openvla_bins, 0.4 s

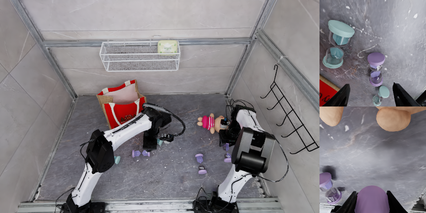R 355 207 880, -7 75 66, 100 5 5, 43. L -57 200 863, -13 65 75, 1 76 -65, 64. Camera 897, -1 -64 -77

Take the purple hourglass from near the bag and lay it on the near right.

135 152 148 124 130 123 0 127 128 128 127 128 128 182
